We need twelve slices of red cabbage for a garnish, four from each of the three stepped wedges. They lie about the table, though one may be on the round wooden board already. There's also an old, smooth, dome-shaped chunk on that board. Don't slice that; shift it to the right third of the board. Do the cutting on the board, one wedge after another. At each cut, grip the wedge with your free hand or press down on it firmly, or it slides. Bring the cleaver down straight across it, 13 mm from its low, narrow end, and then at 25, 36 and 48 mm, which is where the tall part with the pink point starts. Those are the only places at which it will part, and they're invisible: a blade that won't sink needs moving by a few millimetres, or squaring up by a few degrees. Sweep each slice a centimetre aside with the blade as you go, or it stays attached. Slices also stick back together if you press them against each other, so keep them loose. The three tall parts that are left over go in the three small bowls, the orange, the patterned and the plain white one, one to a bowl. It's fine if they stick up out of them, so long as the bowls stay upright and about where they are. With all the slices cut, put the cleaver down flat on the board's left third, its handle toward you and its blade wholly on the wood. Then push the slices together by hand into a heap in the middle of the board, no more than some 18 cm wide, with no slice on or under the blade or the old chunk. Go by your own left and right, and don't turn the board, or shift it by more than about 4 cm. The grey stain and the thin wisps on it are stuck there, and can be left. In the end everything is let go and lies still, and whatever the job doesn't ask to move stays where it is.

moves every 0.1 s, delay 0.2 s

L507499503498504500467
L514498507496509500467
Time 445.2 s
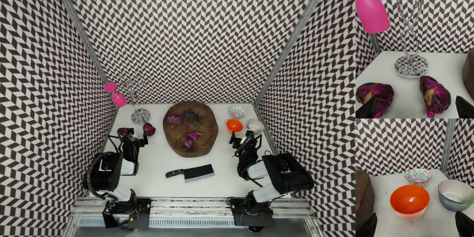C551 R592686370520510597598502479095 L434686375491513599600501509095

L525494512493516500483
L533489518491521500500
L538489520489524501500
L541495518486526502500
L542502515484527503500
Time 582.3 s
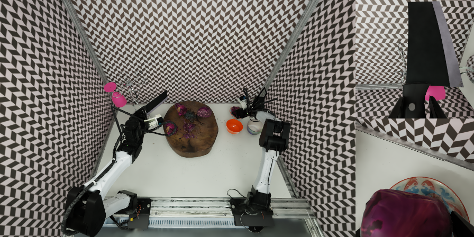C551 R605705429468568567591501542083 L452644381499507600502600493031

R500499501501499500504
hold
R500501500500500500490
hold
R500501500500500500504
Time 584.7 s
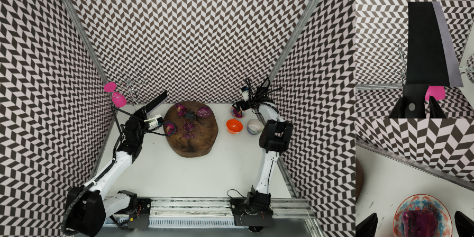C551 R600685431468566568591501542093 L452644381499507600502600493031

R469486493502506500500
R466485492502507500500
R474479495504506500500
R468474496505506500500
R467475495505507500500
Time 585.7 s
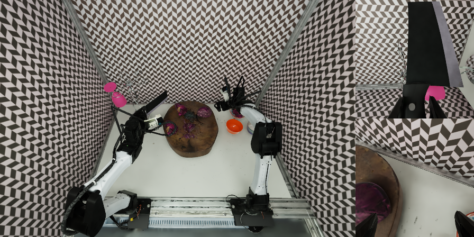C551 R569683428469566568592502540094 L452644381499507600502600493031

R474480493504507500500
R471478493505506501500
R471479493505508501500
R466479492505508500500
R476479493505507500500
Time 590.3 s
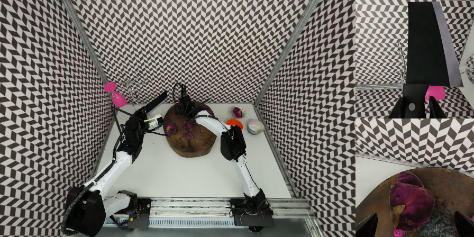C551 R504684422484560578598499521094 L452644381499507600502600493031

R498510514503501502500
R498503514504501503500
R498501515504500503500
R499503513503500502500
R500503510
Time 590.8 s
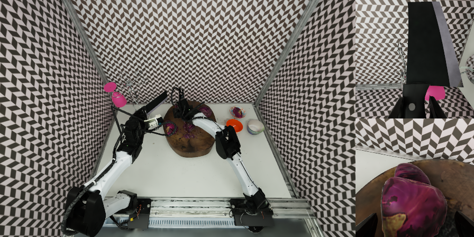C551 R502693425484562577598498521094 L452644381499507600502600493031

R501503510
R502503510
R502503511
R502505511
R501504509
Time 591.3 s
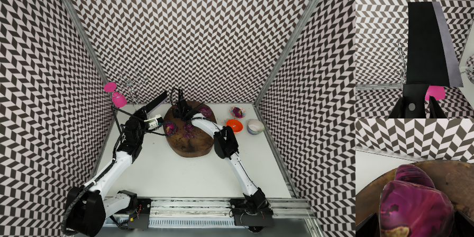C551 R501696426484561578598498521094 L452644381499507600502600493031

R501502507
R501500506
R501498505
R500497505
R501497505
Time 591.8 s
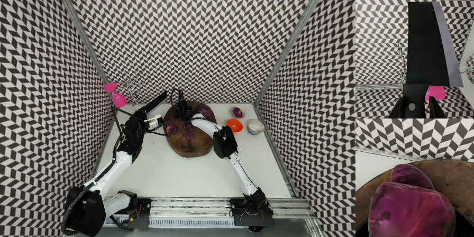C551 R502698428485561578598498521094 L452644381499507600502600493031

R501498505
R500499504
R500500502
hold
hold
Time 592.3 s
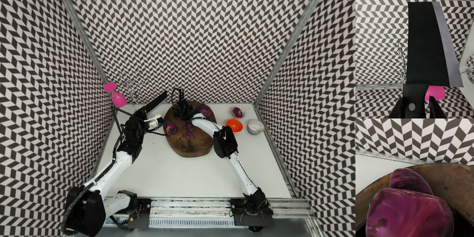C551 R502697429484560579598499521094 L452644381499507600502600493031

hold
R500500499500500500482
R500500499500500500482
R500500499500500500489
R500500499500500500493
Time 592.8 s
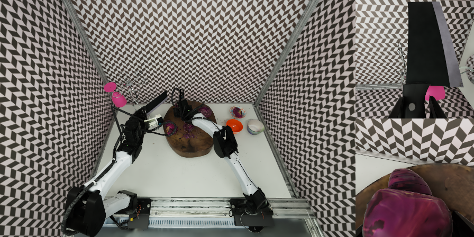C551 R502697429484560579598499521084 L452644381499507600502600493031

R500500499500500500493
R500500499500500500493
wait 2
R500491500
R500483500
R508473491499497500490
R515464484499494500490
R518459480499493500504
R524455476499491500500
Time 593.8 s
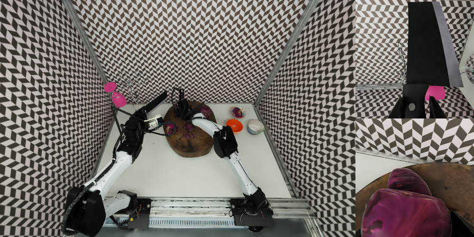C551 R502697428483561577597499522083 L452644381499507600502600493031

R526452475501490501490
R527450473503489503490
R527447474506488505504
R525448476509488506500
R524449477510488507490
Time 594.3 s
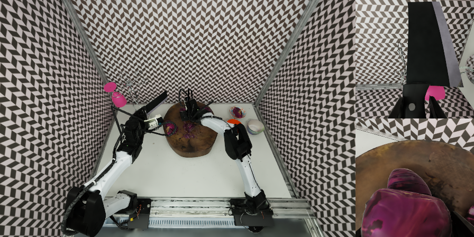C551 R514694416478569569594497533083 L452644381499507600502600493031

R523452478511488507490
R523455478512488508504
R524458478513488508500
R524462477513487507490 L508503498
R524464478513487507490 L516506497500501500490
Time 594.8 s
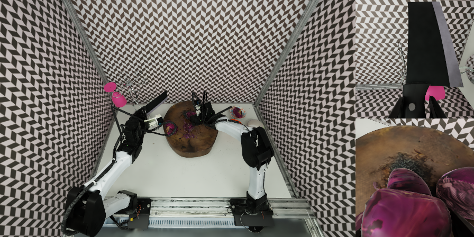C551 R528690403468569565590500544083 L452644381499507600502600493031

R522465478513486507504 L521508495
R521471477512486506500 L529510494500502500490
R521476477511485505490 L532510493
R520481476510485505490 L535512493502500499490
R519488476508485504504 L536514493502500499490
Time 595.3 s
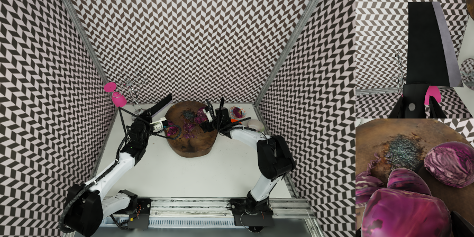C551 R541689392459566563584502554083 L460647378502509600500600491031

R517493476507484504500 L534514494
R515496477507484504490 L532511494502498498490
R506498485508487504490 L533509494502498497490
R498499492508490504504 L533510493503498497490
R493501497507492503500 L533510493502498497490
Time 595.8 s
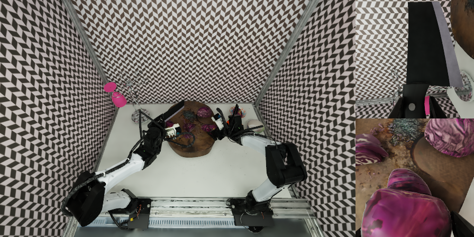C551 R553696381450565557577503564083 L477653374507510599498599490031

R494499498505495503490 L533511493502498497490
R494498498503495502490 L534509493502498497490
R494498498501496502504 L534507494503498497490
R495498498501497502500 L534504496503498496490
R495498498500497502490 L532499498504498495490
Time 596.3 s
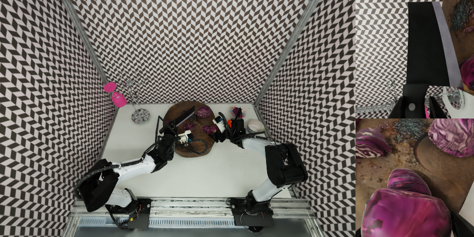C551 R553697381446561559574500568083 L492661369509511599496599490031

R495498498500497502490 L528494499504497494490
R496497498500497502504 L523493499504497494490
R497498498 L517493500503497495490
R498498499500499501490 L514496502503497496490
R499498500 L512498503502498496490
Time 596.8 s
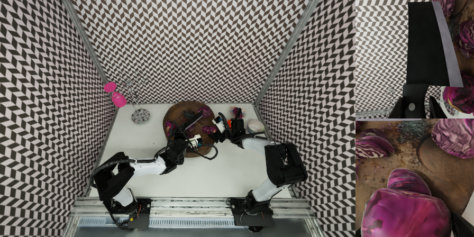C551 R552697380444560557572501569082 L504665366511510599496599491031

R500498500500500500504 L512499504502498497490
L512500503501499497490
L513499503502499497490
R500498501501500500490 L513499502502499497490
R500498501 L513500502501499497490
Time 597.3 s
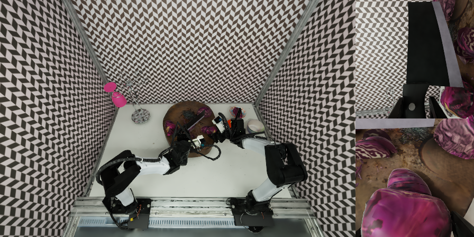C551 R552697380443560557572501570082 L507667366510509599497600492031

R500498501501500500504 L511498502
R500498501 L508496503501499497490
R500498501 L506496503
R500498501501500500490 L505497503
R500498501 L505498503
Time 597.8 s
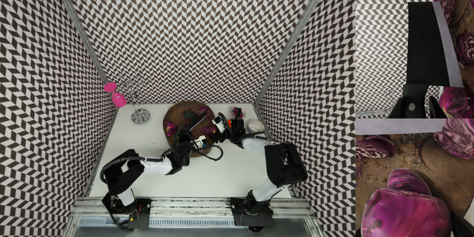C551 R552697380443560557572501570082 L510667366510508599498600492031

R500498501501500500504 L505498503
L505498502
R500498501 L503499501
R500498501500501500490
hold
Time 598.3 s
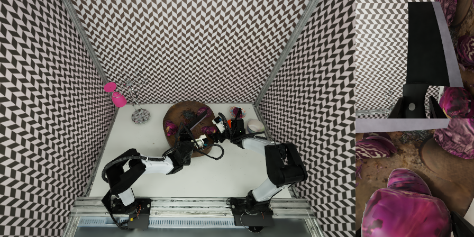C551 R552697380443560557571501570082 L511667367509507599499600493031

R500498501500501500504
R501498501
R501498501
R501499501501501500490
hold
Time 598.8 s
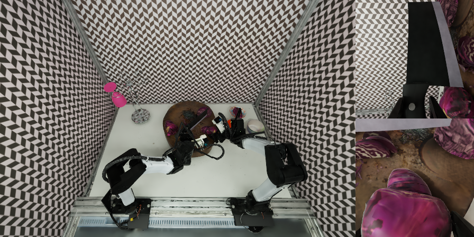C551 R552697380443560557571501570082 L511667367509507599500600493031

R501499501501501500504
hold
hold
R500499500500500500490
hold
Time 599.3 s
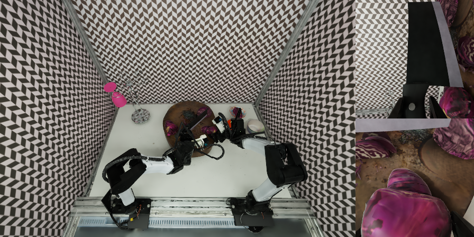C551 R552697380444560557572501570082 L511667367509507599500600493031

R500500499500500500504
hold
R500503499
R500506500500500500490
R500507500
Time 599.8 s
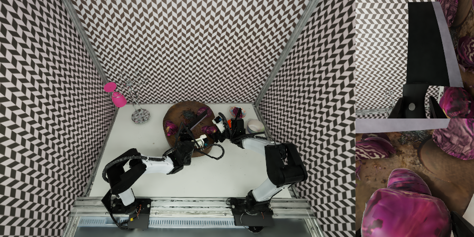C551 R552697380444560557572501570082 L511667367509507599500600493031

R500510499499500500504
R500513499
R501513499
R501516499498500500490
R500518498
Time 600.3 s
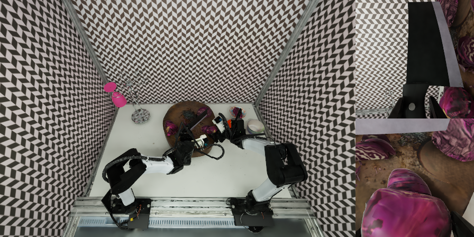C551 R552696381444558559572500569082 L511667367509507599500600493031

R499520498497499500504
R499521498496499500500
R500521497496500500500
R499523496495499499500
R500525494494499499500
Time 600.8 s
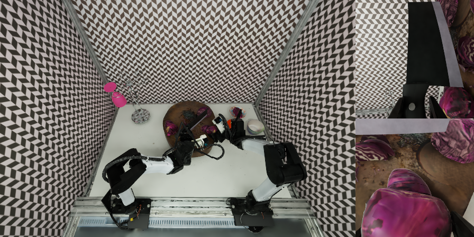C551 R552697381443556560572498569082 L511667367509507599500600493031

R500527494493499499490
R500500500500500500504
R500500500
hold
R501501499499500500490
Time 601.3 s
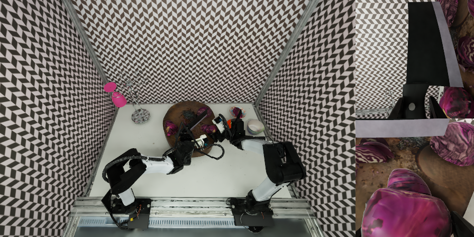C551 R552697382443555561572497569082 L511667367509507599500600493031

L502506498
R500501499499500500504 L504510496
L505513495
L503510495
L501508495
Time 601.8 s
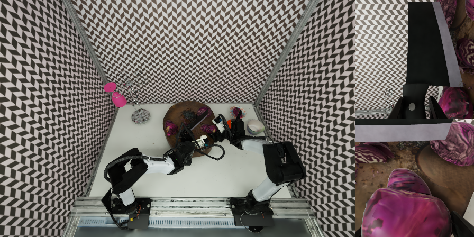C551 R552696382443555561572497569082 L512668366510507599500600493031

L500506495
L500507494
L501509493
L501509493
L500508495
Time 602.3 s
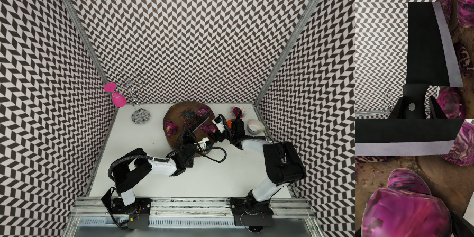C551 R552697382443555561572497569082 L515670365510507599500600493031

L498507497
L496505498
L495504499
L496503499
L496504499
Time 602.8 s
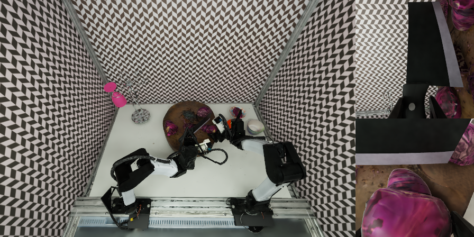C551 R552697382443555561572497569082 L516672363510507599500600493031

L496504499
L497504499
L498504498
L498504498
L498504499
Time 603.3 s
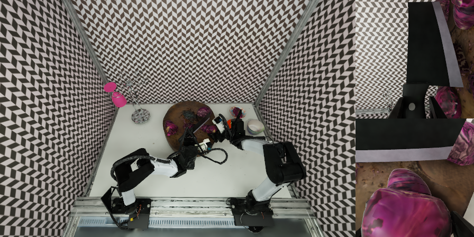C551 R552697382443555561572497569082 L515671363509506599501600493031

L499503499
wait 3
L500504500
L500507500499500501490
L500514500
L500520500498500502490
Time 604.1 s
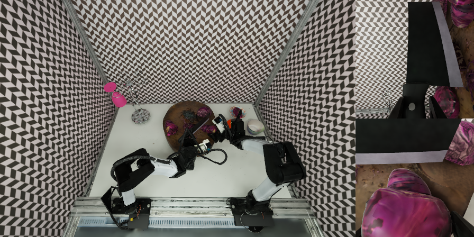C551 R552697382443555561572497569082 L515673363509507599500600493031

L500524500
L500524500498500502490
L500526501498500503490
L499529501497500504490
L499526500497500505490
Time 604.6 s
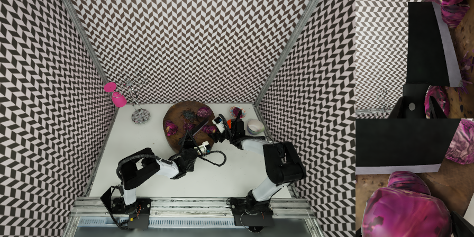C551 R552697382443556561572498569082 L515679363509508599500600492031

R500499501 L499522500497501505490
R500498501 L499515500497501505490
R500499501 L498511500498501505490
L496509503498501506490
L493507506498501505490
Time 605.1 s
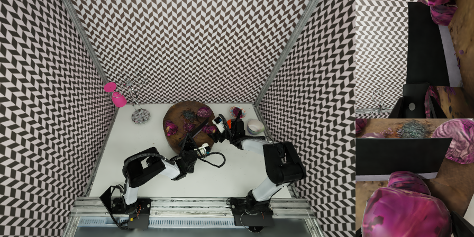C551 R552697382443556561572498569082 L515683363508508599501600492031

L486506513498501505490
R500499502 L479504519498501506490
L481501517498500506490
L484498512498499507490
L497488501499501506490
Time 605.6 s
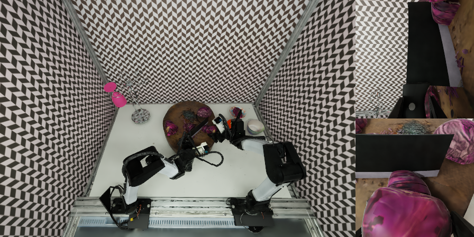C551 R552697382443556561572498569082 L513683366510508599503600492031

L506479493499502505490
L511469488501502503490
L515460486
L513463490
L510469494
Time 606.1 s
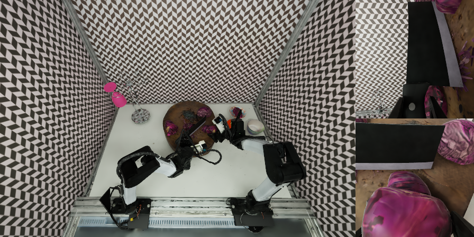C551 R552697382443555561572498569082 L511681365509510599499600490031

L506477497502498500490
L506483497
L505483497
L507483497
L508484497
